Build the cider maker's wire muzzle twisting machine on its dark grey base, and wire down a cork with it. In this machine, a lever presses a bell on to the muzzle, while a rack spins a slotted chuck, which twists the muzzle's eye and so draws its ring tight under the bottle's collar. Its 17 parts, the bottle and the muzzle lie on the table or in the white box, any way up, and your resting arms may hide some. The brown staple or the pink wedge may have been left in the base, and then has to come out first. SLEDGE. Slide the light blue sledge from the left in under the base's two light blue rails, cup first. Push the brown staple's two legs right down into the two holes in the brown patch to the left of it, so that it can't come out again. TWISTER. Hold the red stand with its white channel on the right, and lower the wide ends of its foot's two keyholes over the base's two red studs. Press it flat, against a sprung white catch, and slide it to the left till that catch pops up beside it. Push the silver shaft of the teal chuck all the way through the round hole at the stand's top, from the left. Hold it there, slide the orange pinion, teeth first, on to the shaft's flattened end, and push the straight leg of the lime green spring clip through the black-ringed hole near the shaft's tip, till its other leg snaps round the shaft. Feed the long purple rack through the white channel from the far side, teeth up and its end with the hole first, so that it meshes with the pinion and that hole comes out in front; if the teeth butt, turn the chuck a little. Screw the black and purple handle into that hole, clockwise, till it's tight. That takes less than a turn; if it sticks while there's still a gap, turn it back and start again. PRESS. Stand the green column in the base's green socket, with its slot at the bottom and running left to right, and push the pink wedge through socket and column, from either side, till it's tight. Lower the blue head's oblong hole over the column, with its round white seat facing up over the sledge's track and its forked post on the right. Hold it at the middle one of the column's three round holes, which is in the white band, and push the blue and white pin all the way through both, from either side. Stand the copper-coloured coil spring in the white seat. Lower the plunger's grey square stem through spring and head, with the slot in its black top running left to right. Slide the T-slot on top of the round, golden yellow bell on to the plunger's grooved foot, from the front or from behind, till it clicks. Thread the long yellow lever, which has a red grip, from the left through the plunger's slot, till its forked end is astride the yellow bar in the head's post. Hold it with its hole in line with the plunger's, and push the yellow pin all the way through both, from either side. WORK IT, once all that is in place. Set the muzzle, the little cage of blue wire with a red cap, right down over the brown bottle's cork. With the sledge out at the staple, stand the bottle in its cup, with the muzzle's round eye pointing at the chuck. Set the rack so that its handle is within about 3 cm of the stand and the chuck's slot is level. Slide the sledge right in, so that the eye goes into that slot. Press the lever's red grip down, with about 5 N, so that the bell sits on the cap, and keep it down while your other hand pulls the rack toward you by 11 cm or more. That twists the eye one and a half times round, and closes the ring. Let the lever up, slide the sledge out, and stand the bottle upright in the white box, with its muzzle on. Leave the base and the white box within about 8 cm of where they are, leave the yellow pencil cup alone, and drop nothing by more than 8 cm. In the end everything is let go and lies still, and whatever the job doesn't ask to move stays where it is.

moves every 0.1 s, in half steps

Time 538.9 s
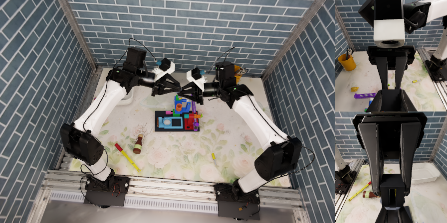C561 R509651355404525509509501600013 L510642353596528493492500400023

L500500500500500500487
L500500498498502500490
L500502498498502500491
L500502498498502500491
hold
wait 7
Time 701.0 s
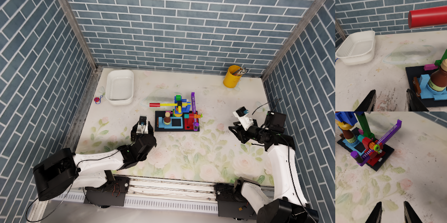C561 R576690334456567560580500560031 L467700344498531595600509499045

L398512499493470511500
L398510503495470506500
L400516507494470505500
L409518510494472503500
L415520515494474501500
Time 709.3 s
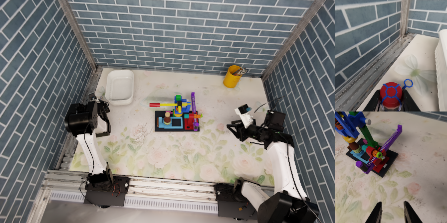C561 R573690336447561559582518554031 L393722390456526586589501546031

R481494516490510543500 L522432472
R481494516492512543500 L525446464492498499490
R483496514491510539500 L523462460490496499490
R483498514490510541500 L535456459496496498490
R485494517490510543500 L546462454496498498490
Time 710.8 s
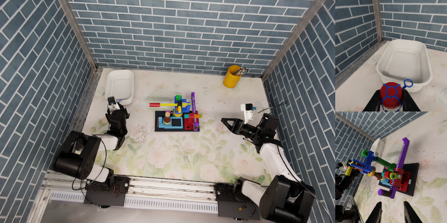C561 R566692342430533564561575528031 L430702370468524592594499533031

R485492511496502526500 L557502443494496503490
R485490511498502524500 L555502445496496502490
R487490509498504524500 L555500445496496504490
R487492509500504522500 L558502449496498504490
R487492509500504522500 L558500453496500504490
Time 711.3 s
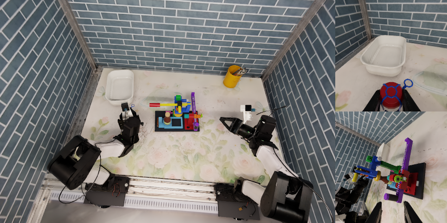C561 R564693343428525565550584522031 L447702362475525594597500526031

R489490511500504520500 L559492461498502504490
R491488509501502514500 L536486475
R493486509503502514500 L540480480502498502490
R491490507501502514500 L551482482502500502490
R491496507499502516500 L571482480500506502490
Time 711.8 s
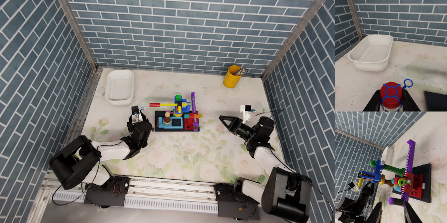C561 R563693345428520567542589519031 L461700358482524595598499519031

R490494505501502512500 L551490484
R493492507501502512500 L545490488498504504490
R493490507503504514500 L551490490499504506490
R493494507501504516500 L569486490501508506490
R491496507500506518500 L580482491500512504490
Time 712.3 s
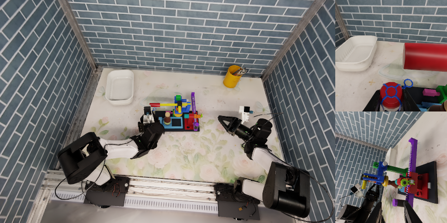C561 R561694345427515567533593515031 L476698357491525597600499510031

R491492509500506518500 L572482492500510504490
R493488511501508516500 L556484493500506504490
R495490510501508516500 L548488494
R497492510501508514500 L538492495501500506490
R497494508501508514500 L532494495501500506490
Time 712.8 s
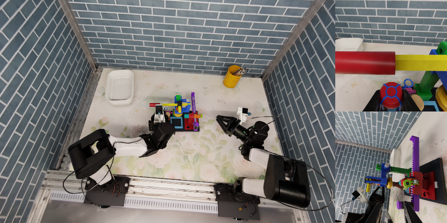C561 R559694346428510568523597510031 L489696357498524597600498502031

R497492506503506510500 L520494494
R497492506503506508500 L516494497501496506490
R499492506505506508500 L514494499500496504490
R499496506503506506500 L514494499500496504490
R499500506501506506500 L510496497501496506490
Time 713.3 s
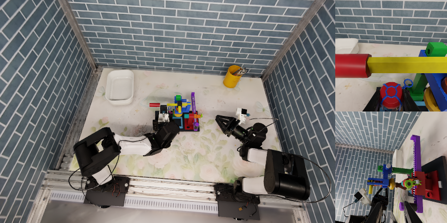C561 R559694346428507569517598508031 L494696358499524597600497501031

R497496506503506506500 L512496497501496506490
R497500506501506508500 L506496495501496506490
R494504505499508510500 L499496494501494506490
R496500504501506508500 L495496492501494506490
R498494504503506506500 L495494492500494504490
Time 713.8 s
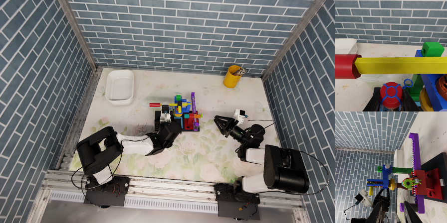C561 R557696346428506569512599504031 L495696358499524597600498501031

R503490506506506501500 L495494492500496504490
R502492504506506499500 L494494495500496504490
R500494504506504499500 L494494495
R500494502504504500500 L496494496
R500496502 L498492498
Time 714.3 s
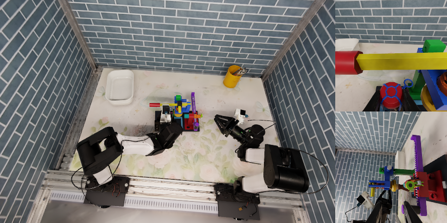C561 R557695347429505570512599505031 L495696357497524597600500503031

L498492500
L500492500
L500494500
L500494500
L500494500
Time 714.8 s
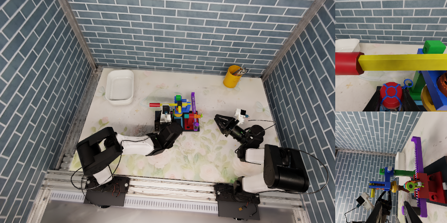C561 R558695347430504571512599506031 L495696357497524597600500503031

L500496500
hold
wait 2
L508502501
L516502503
L516502503
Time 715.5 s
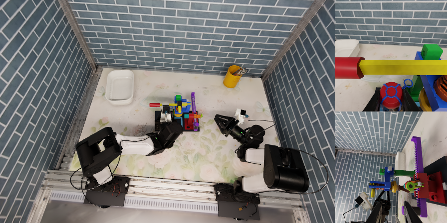C561 R558695347430504571512599506031 L496694357498523597600498503031

L518508504498504502490
L516518503496504504490
L516522503496504504490
L514526505496504504490
L508530505497506506490
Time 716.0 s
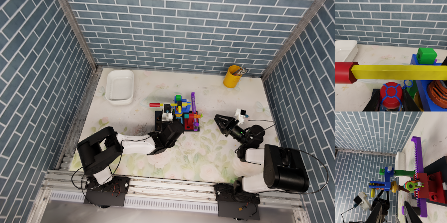C561 R558695347430504571512599506031 L497694358498523597600497503031

L508528503496506504490
L506524503496506504490
L506524501496504504490
L506526501497504506490
L506526499497504506490
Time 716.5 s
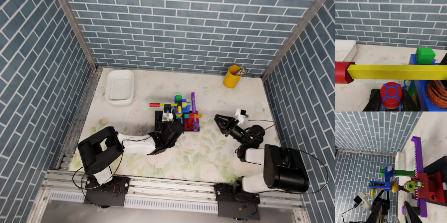C561 R558695347430504571512599506031 L498694358499523597600497502031

L504526502497504506490
L502522500497504506490
L502514500
L500510498
L498508498
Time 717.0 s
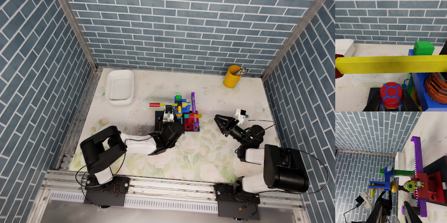C561 R558695347430504571512599506031 L499696358500524597600499500031

L498506498
hold
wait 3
L500502500
L500504500
L498506500
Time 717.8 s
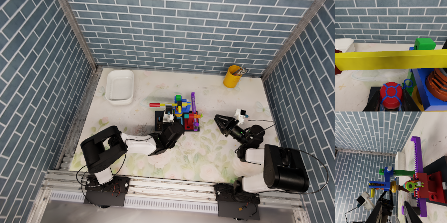C561 R558695347430505571512599506031 L499697358500524597600500500031

L498506500
L498504500
L500504500
L500504500
L500506500
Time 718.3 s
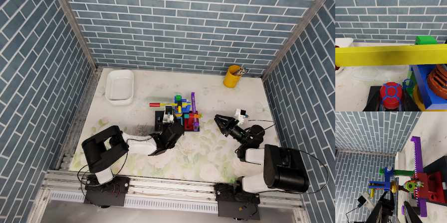C561 R558695347430505571512599506031 L499699358500524597600500500031

L500508500
L500508500
L498508500
L498504500
hold
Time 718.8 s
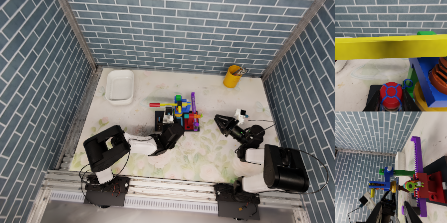C561 R558695347430505571512599506031 L498700358500524597600500500031

hold
hold
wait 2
L500504500
L502506500500500498490
L502510500
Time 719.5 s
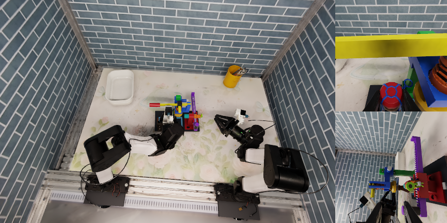C561 R558695347430505571512599506031 L499700358500524597600499500031

L500512500
L500512500
L502510502502502498490
L504508502
L506506501502506498490
